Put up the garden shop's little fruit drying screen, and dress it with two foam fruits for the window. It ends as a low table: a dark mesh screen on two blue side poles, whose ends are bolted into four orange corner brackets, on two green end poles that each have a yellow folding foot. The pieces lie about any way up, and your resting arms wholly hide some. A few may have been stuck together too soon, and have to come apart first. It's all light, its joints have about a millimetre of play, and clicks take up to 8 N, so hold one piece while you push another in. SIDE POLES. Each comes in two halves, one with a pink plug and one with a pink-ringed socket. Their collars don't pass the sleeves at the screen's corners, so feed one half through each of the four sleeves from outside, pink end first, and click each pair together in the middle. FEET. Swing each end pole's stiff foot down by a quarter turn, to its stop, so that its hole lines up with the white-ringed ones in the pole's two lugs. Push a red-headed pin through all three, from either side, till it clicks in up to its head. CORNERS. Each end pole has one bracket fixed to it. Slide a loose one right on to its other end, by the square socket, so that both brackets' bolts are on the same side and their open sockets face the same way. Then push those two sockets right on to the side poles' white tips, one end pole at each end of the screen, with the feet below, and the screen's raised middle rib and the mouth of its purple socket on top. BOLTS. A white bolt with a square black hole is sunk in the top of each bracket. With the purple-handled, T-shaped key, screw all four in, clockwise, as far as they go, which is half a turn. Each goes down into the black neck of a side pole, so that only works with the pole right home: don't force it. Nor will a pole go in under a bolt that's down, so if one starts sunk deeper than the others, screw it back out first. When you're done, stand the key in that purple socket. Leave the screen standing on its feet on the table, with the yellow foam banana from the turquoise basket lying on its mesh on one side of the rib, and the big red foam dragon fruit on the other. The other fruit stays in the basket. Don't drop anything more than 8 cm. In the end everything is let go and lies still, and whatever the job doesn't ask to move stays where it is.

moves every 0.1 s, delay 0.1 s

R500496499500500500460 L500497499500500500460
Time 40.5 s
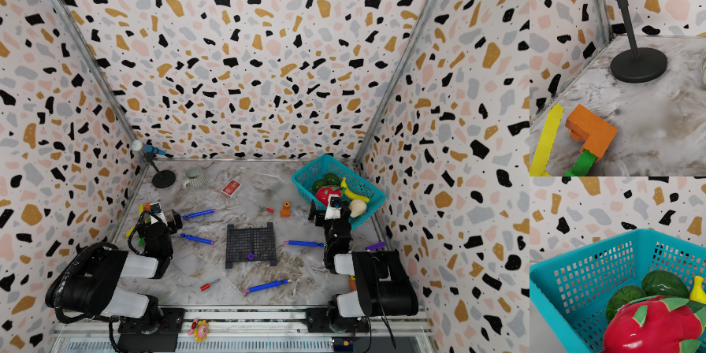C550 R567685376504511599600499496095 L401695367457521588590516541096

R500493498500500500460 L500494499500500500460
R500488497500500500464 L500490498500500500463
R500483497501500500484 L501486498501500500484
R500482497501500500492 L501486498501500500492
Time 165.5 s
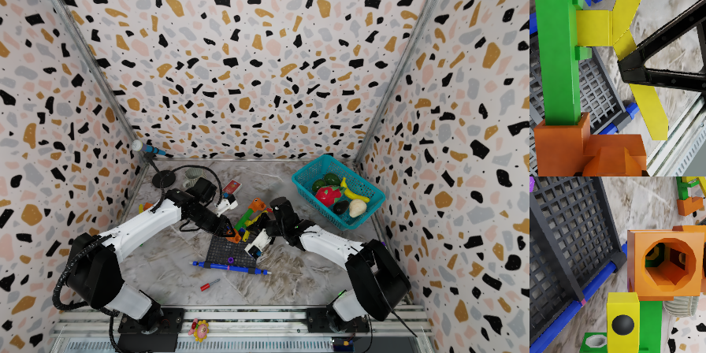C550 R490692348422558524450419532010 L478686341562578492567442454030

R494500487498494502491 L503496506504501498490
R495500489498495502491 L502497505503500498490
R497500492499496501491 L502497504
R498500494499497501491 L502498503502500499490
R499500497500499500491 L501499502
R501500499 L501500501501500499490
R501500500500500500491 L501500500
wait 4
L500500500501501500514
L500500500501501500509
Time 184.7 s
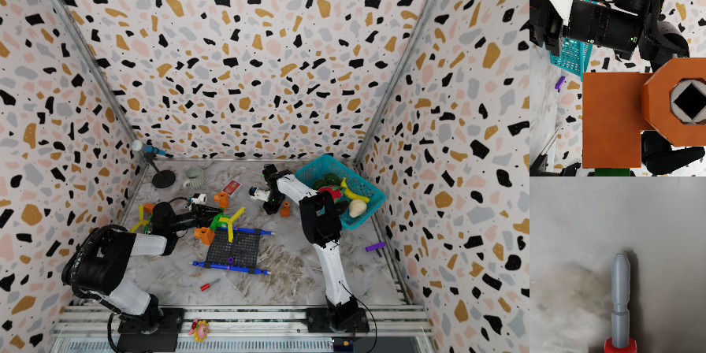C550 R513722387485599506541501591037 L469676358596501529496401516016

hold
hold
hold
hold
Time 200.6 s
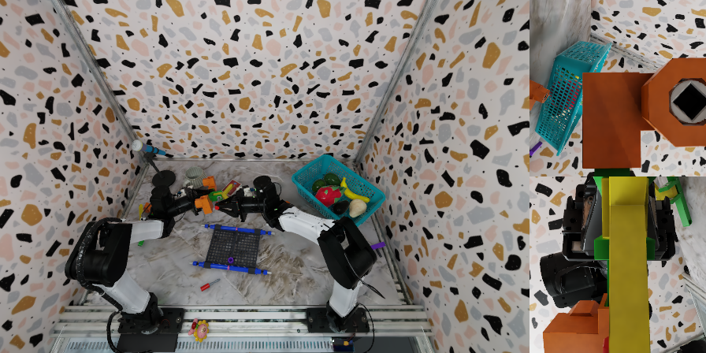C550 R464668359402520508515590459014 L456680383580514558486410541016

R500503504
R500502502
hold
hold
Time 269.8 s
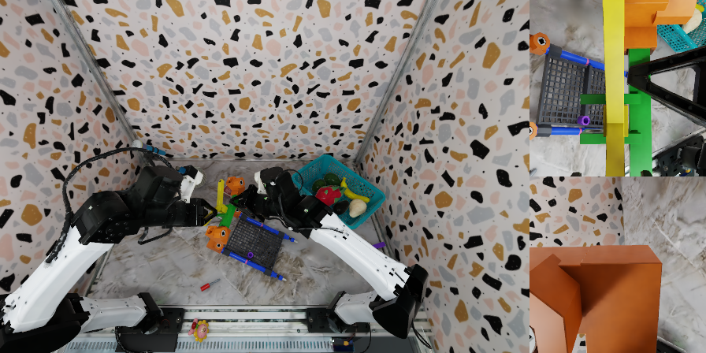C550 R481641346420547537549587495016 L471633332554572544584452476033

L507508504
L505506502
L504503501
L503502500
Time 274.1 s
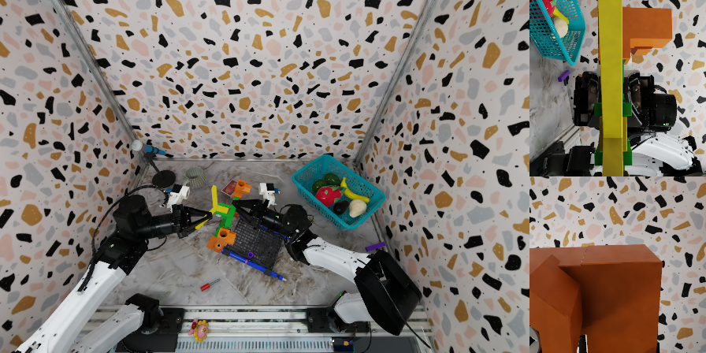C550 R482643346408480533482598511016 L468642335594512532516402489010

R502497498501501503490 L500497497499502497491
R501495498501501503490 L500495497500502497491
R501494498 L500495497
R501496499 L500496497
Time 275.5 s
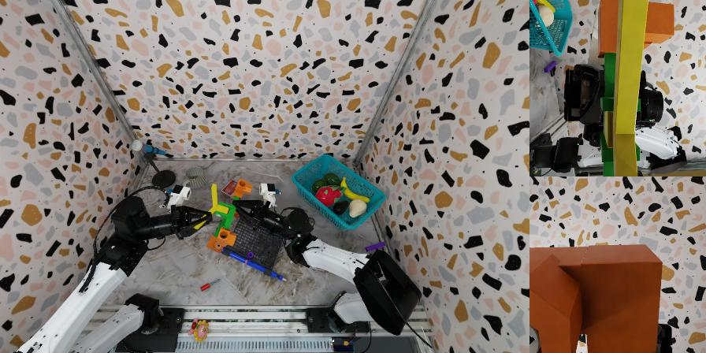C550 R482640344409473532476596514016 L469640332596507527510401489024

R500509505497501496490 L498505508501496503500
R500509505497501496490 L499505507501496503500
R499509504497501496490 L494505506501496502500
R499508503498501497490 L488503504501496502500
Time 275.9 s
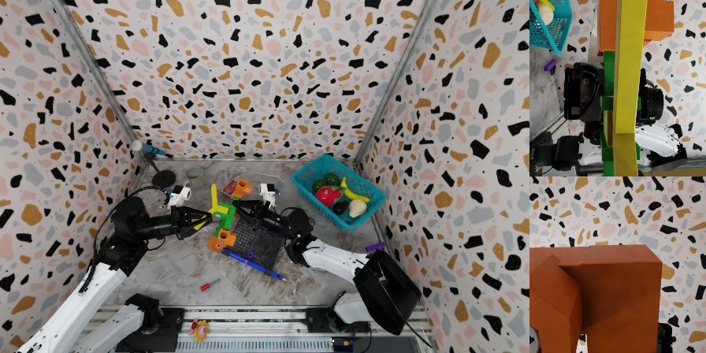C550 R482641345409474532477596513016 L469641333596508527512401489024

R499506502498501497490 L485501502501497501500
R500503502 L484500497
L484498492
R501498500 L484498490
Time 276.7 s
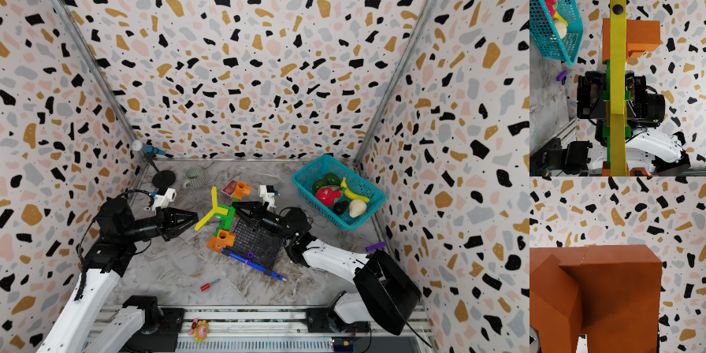C550 R481644345408479534481598511016 L456642334593510535515402490030

R501495499 L488544510500493519507
R501496499 L500564509500495528500
R500497500 L511578499501502538500
R500498500 L512586491502506544500
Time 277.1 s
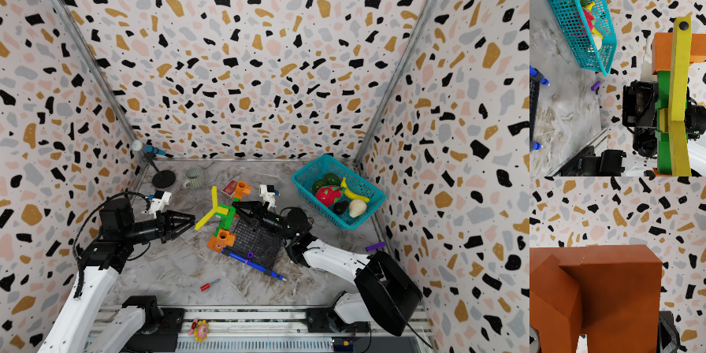C550 R482643345408478534481597511016 L456655335588529538535407490036

R500498500 L506590479505513549500
L499591472507518551500
L489587465508524552500
L481581461509528553500
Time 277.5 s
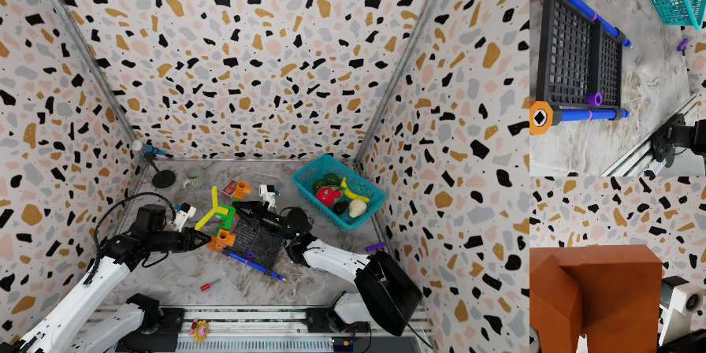C550 R482643345408478534481597511016 L462680327572565524570433475036

L474570460511532551500
L469561459512536548500
L467550461512538544500
L468542463512539540500
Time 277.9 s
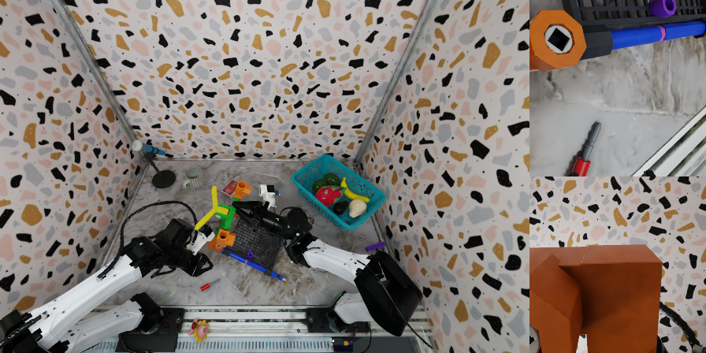C550 R482643345408478534481597511016 L458697314543590511575471440036

L471531470510535534500
L473525476509530528500
L476517486505518520500
L479513493503509514500
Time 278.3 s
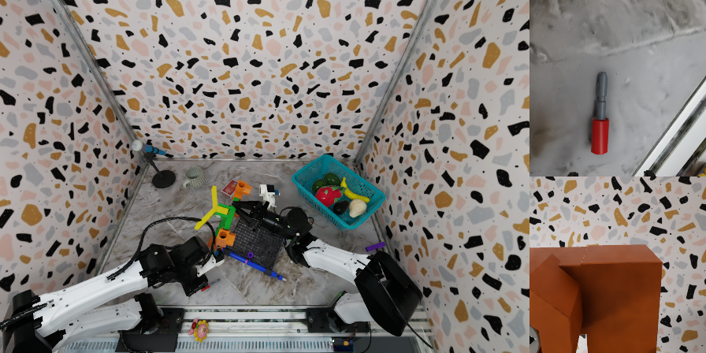C550 R482643345408478534480597512016 L455703305523597508553494415036

L482510497501502510500
L485509496500501508500
L486509495499500507500
L487509495498500507500
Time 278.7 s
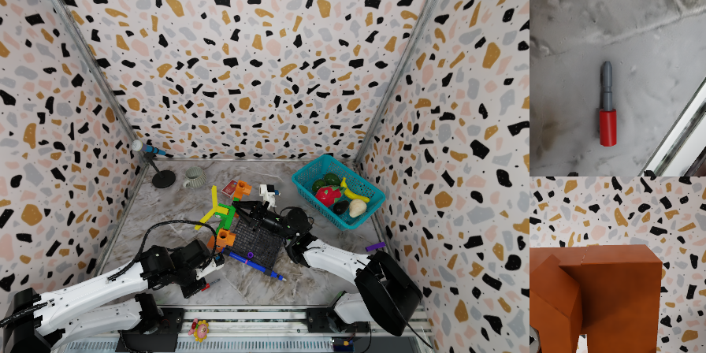C550 R482643345409477534480597512016 L454703305520598510551498414036

L489507496498500506500
L494504497499500504500
L496502498
L498501499
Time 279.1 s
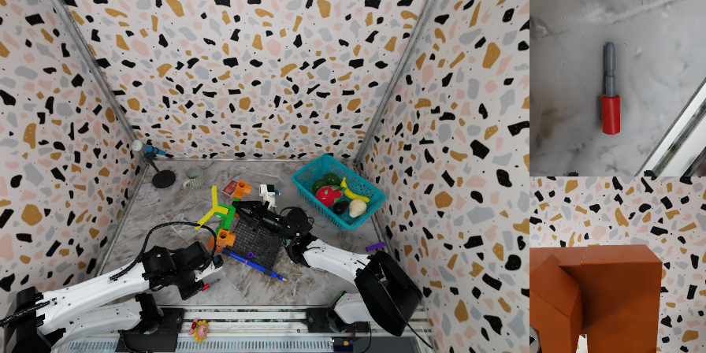C550 R482643345409477533480597512016 L451705304515599508551500414036

hold
hold
hold
L502510502
L504520503
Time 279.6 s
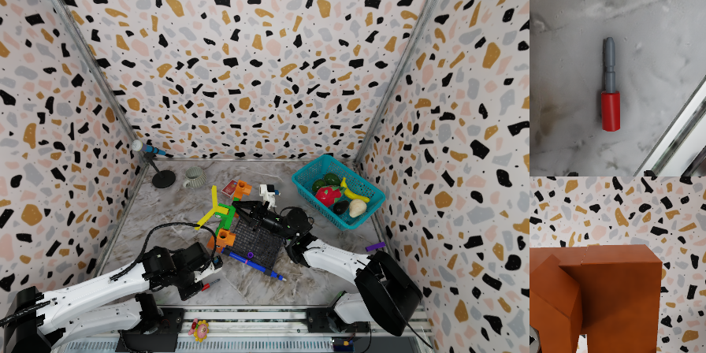C550 R482643345409477533480597512016 L451706304514599508551500414036

L505527504
L509525507502500497500
L512518509503500495500
L513513509503500494500
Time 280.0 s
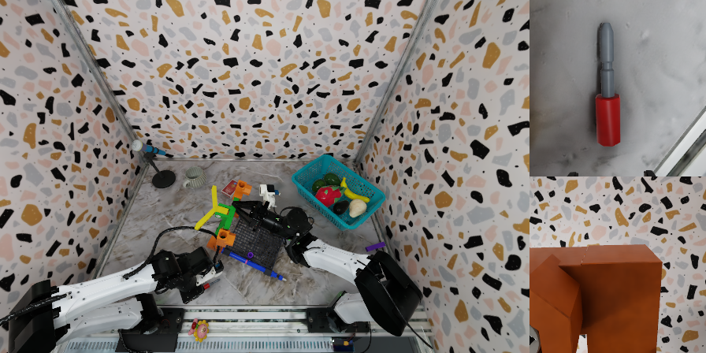C550 R482643345409477533480597512016 L450716303511599506551499414036

L513510509503500494500
L511509507502500496500
L509509506502500496500
L509506505502500496500
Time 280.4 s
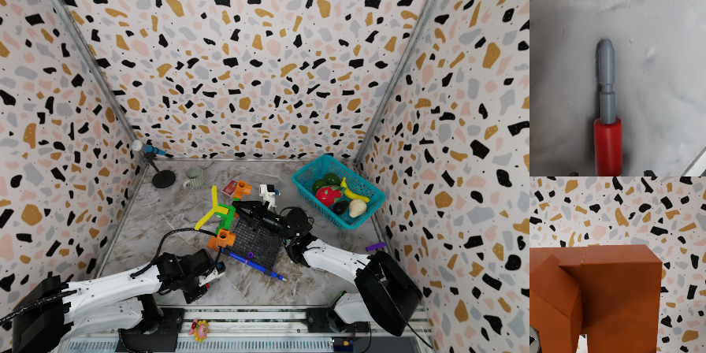C550 R482643345409477533480597512016 L451719304513599507551499414036

L508506505501500497500
L508506505
L507507504
L506505503501500497500
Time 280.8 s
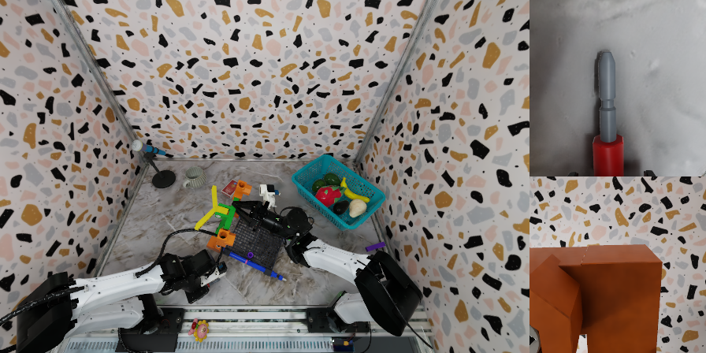C550 R482643345409477533480597512016 L452721305513599507551500414036

L506502503501500497500
L506500503501500497500
L506499503
L505500502
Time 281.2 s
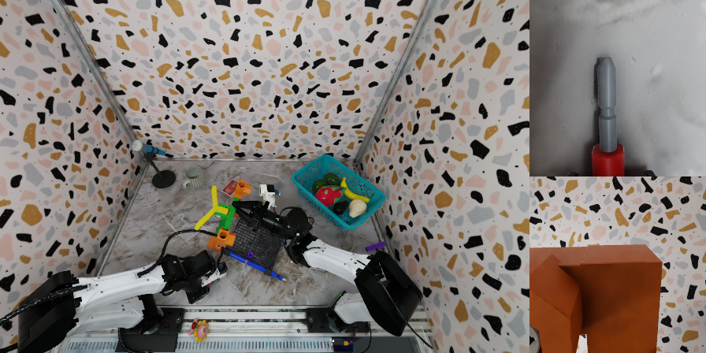C550 R482643345409477533480597512016 L452722305514599508551500414036

L504500502
L503500502
L502500501
hold
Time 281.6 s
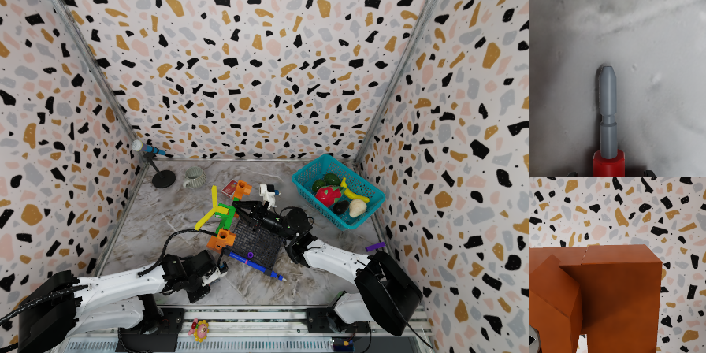C550 R482643345409477533480597512016 L453722305515598509551500414036

hold
hold
hold
L500500500500500500470
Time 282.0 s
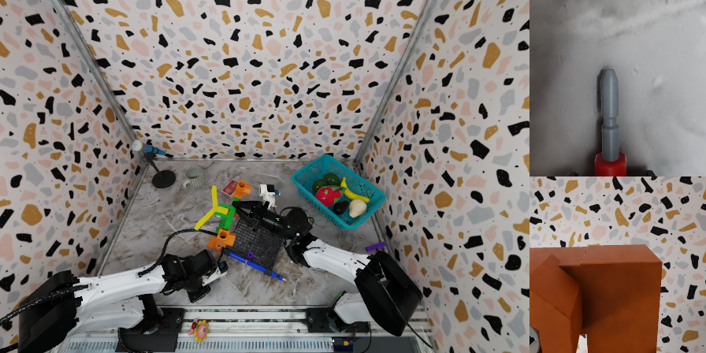C550 R482643345409477533480597512016 L453722306515598509551500414036

L500500500500500500470
L500500499500500500485
L500500499500500500493
L500500500500500500493
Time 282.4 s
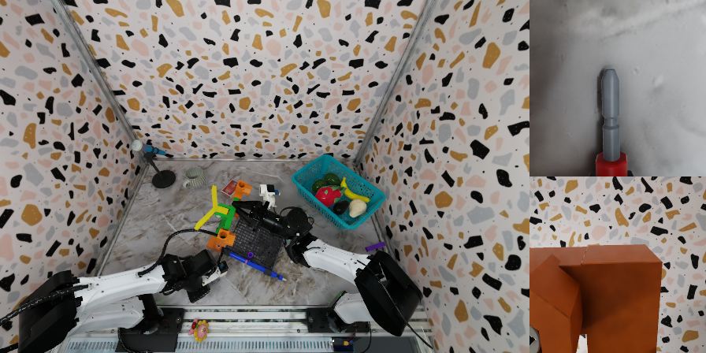C550 R482643345409477533480597512016 L453722306515599508551500414014

L500500500500500500493
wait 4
L501493500
L502486501
L502477501500499499490
L504469502500498498490
L508457504496492491490
L509450503491486486490
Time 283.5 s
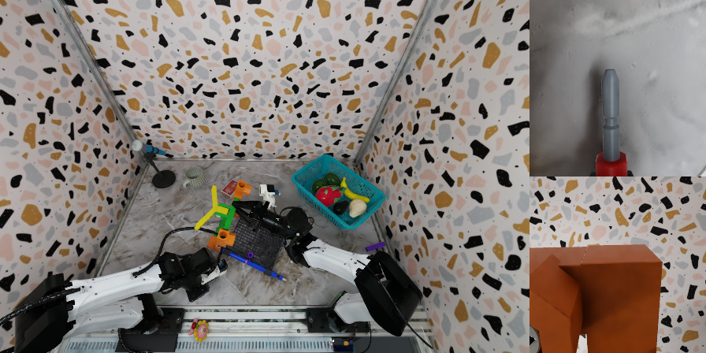C550 R482643345409477533480597512016 L454714307519598508554497416014

L510439503485478477490
L512433501482474471490
L512427499480473466490
L514423497479474462490
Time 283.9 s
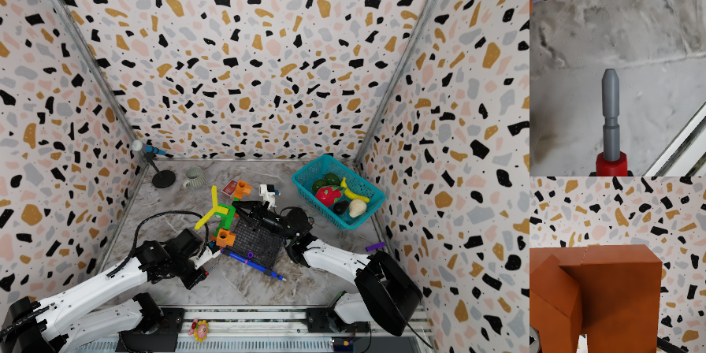C550 R482643345409477533480597512016 L456695311544589507571470437014

L518416496479474457490
L522410496480475452490
L526405492479479448490
L529402489478484446490
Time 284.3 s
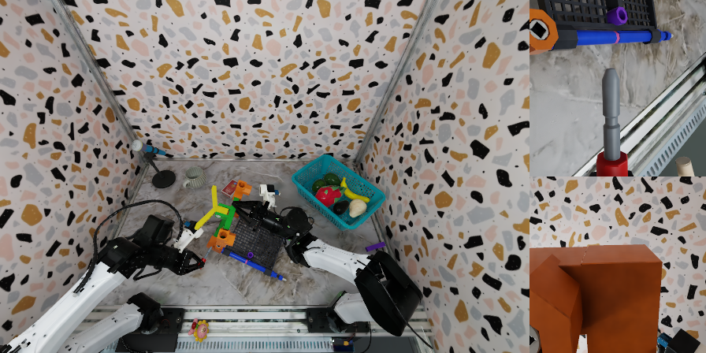C550 R482643345409477533480597512016 L460672312576564513564431467014

L529404487477493448490
L527405486478500450490
L522426500483504463490
L518445512490506475490
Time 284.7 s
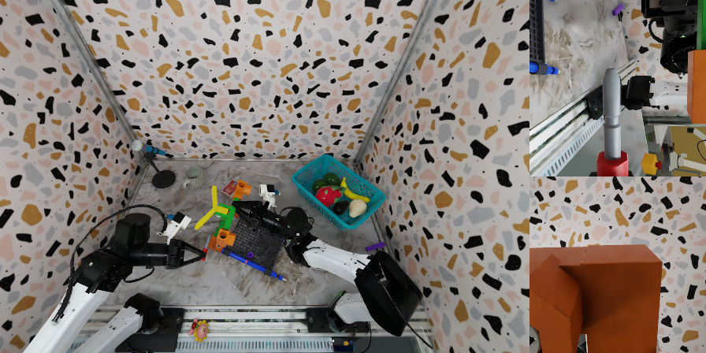C550 R482643345409477533480597512016 L466652311594531512533407485014

L512465513496506485490
L508475508500505491490
L503476499504504493490
L501478496506503494490
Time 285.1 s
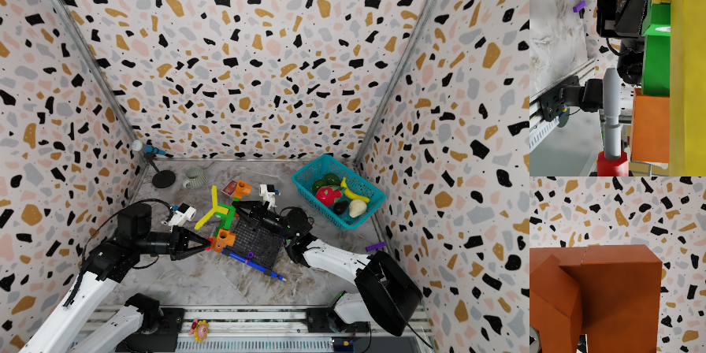C550 R482643345409477533480597512016 L469649316597524508524403494014

L501479496506503494490
L501479496507502495490
L501483497505502496490
L500488498504501498490
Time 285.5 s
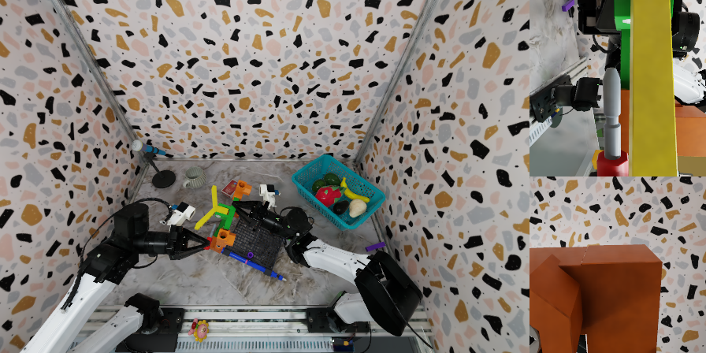C550 R482643345409477533480597512016 L469645315598520507521403489014

L500493499
hold
hold
hold
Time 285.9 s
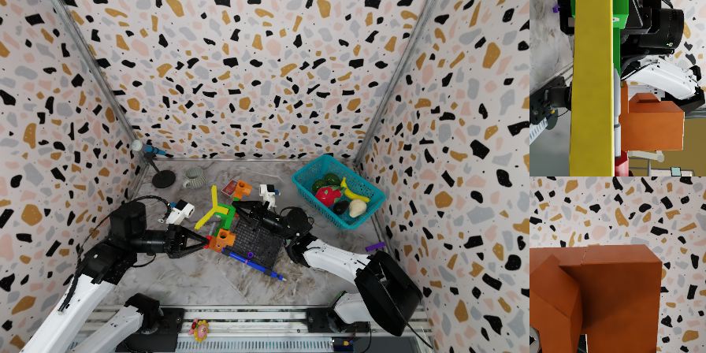C550 R482643345409477533480597512016 L469643315598519506519403487014

hold
L501502503
L502503506
L503504508499500501490
L503504509
L502503507
L501501504
hold
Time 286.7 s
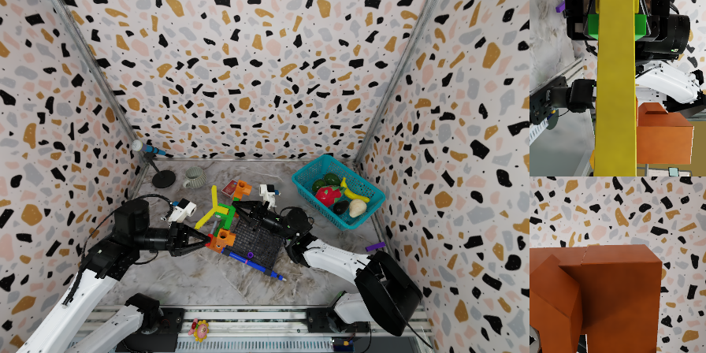C550 R482643345409477533480597512016 L470644316598520506520403490014

hold
hold
hold
hold
hold
